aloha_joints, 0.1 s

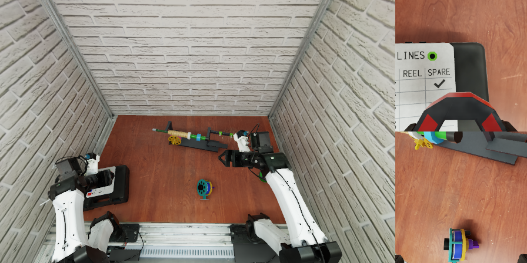R joints 7 60 61 -55 -27 9, 256 -195 240, 46 51 -73, 24 -86 -45, 93. L joints 33 47 41 -55 18 15, 201 367 157, 55 -2 -83, 17 -98 13, 66. Camera -112 -58 881, 63 0 -78, 1 -100 0
[0.569, 0.823, 0.722, -0.962, 0.316, 0.265, 0.71, 0.130, 1.050, 1.063, -0.953, -0.466, 0.150, 1.00]

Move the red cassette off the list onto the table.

[0.464, 0.765, 0.720, -0.991, 0.437, 0.133, 0.63, 0.095, 1.068, 1.089, -0.976, -0.622, 0.256, 1.00]
